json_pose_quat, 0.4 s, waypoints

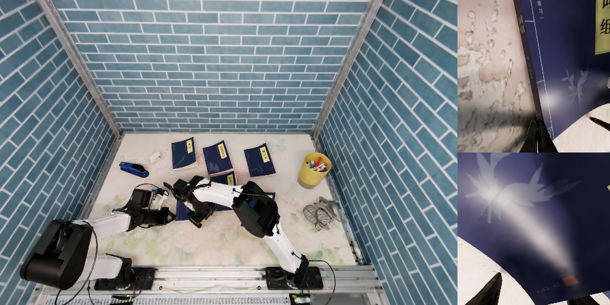R 216 33 19, -5 -7 -100, 77 -64 0, 66. L 229 170 14, 30 -58 -76, -10 -81 58, 0. Camera -134 -58 887, 64 -1 -77, -1 -100 1
{"right": {"position": [0.216, 0.033, 0.019], "rotation": [0.020, 0.904, 0.426, -0.039], "gripper": 0.066}, "left": {"position": [0.229, 0.170, 0.014], "rotation": [0.307, 0.938, 0.001, 0.159], "gripper": 0.000}}

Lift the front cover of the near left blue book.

{"right": {"position": [0.217, 0.049, 0.020], "rotation": [0.018, 0.905, 0.424, -0.035]}, "left": {"position": [0.231, 0.172, 0.010], "rotation": [0.294, 0.942, 0.008, 0.162]}}
